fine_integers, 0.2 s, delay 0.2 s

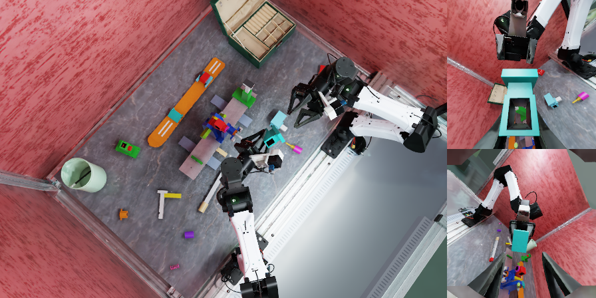R 176 -112 345, 0 100 1, 63 -1 77, 55. L 210 -20 303, 5 -99 -15, -73 7 -68, 30. Camera 149 255 1323, 13 -16 -98, -77 -64 0
17585,-11153,34469,-6437,-18099,-18329,5535,21001,-1992,30324,8602,-18795,16552,2966

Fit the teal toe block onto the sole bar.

17627,-11191,34420,-6531,-18041,-18269,5628,20042,-3637,32502,6817,-18251,17824,0
